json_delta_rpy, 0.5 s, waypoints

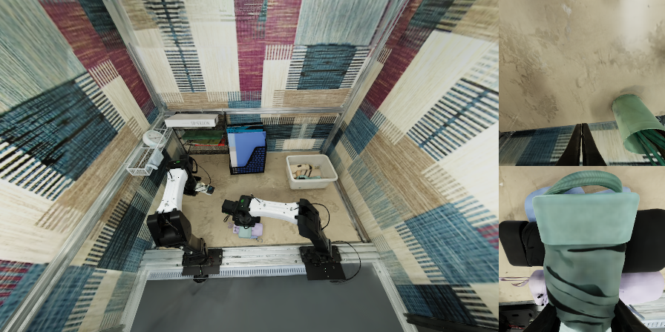R 144 80 83, 5 0 -100, -9 -100 0, 47. L 282 344 186, 6 1 -100, -97 23 -6, 0. Camera -112 59 889, 63 -1 -78, -2 -100 -1

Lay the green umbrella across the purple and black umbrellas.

{"right": {"position": {"x": 0.2, "y": -0.9, "z": -1.9}, "rotation": {"roll": -0.6, "pitch": 0.4, "yaw": -0.1}, "grip": 0.81}, "left": {"rotation": {"roll": -0.1, "pitch": 0.1, "yaw": -0.1}}}
